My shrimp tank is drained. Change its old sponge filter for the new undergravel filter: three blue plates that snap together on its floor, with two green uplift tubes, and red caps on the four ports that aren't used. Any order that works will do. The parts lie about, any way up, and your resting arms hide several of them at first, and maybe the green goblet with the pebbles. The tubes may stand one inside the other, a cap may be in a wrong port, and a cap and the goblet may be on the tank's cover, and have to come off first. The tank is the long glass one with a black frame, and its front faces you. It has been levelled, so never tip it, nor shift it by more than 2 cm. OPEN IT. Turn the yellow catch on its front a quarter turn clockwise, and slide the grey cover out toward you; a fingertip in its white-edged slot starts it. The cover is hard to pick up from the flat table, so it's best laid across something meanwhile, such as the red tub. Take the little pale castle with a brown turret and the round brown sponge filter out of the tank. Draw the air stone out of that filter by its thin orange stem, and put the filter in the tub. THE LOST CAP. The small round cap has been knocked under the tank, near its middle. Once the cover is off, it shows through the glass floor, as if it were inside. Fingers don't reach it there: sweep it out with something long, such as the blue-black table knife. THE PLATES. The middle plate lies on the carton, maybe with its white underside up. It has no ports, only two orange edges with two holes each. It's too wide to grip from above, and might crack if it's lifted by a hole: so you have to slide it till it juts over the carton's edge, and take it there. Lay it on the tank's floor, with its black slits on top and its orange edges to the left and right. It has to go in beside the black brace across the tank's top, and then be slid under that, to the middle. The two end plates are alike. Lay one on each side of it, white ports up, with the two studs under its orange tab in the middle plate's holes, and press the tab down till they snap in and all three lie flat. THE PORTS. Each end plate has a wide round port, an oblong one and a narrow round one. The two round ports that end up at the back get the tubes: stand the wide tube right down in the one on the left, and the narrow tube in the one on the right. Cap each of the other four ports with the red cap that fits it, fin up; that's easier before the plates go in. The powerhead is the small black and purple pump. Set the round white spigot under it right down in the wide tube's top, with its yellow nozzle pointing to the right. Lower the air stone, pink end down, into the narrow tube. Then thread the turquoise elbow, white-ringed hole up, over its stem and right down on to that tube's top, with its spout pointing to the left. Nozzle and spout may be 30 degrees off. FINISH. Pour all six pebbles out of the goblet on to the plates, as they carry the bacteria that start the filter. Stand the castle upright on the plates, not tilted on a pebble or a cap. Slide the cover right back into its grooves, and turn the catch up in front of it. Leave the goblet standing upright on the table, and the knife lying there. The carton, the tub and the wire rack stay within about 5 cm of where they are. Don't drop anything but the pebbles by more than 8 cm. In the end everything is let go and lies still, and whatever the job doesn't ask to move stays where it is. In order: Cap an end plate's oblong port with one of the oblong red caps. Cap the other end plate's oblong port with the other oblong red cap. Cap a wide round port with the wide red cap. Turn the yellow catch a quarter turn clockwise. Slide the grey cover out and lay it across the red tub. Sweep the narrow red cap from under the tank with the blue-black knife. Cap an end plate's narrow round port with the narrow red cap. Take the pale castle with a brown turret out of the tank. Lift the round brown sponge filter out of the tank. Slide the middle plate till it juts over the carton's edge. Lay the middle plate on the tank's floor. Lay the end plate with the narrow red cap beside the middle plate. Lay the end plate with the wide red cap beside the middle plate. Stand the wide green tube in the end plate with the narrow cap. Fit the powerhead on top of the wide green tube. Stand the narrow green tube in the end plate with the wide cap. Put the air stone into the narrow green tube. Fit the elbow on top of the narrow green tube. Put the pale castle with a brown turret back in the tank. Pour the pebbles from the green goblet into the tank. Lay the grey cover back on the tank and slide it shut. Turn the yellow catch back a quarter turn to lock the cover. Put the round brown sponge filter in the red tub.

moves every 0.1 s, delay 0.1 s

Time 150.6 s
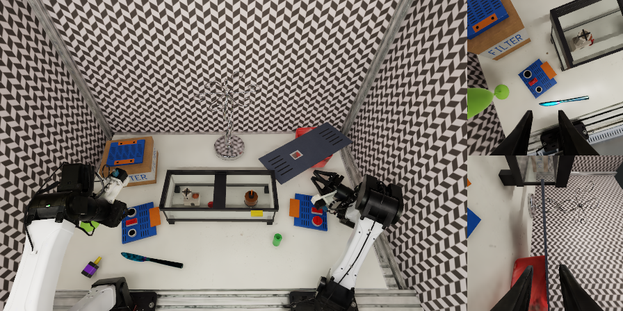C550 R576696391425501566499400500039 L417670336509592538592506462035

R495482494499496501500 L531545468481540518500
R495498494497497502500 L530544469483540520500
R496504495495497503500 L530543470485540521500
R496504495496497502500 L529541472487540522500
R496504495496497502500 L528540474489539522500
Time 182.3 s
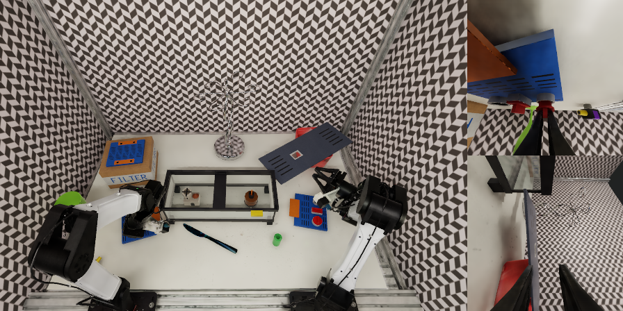C550 R574690389423500563499400499039 L407714339447585500504503400005

L505501500
L503499500
L502498500
L502498500
L502498500
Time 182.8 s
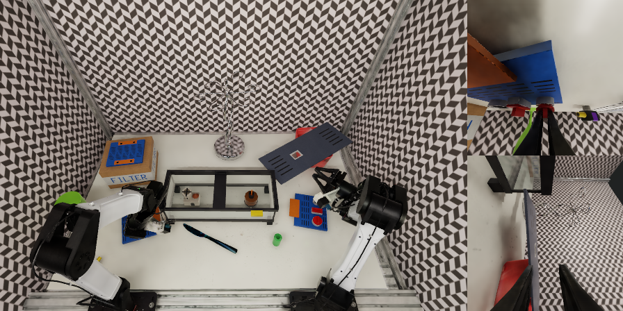C550 R574690389423500563499400499039 L408714339448585500505503400005

L502498500
L502498500
L501498501
L501498501
L501497501
L501498501
L500498501
L500498501
L500498501
hold
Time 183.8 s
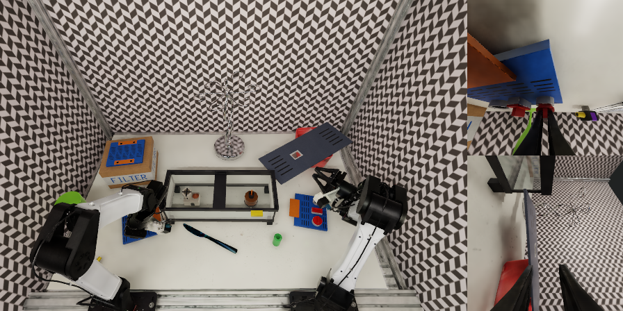C550 R574690389423500563499400499039 L408714339448586499505502400005

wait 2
L500500502500501496500
L501501502500501491500
L499502502500501488500
L498503503501501487500
L496506503501501490500
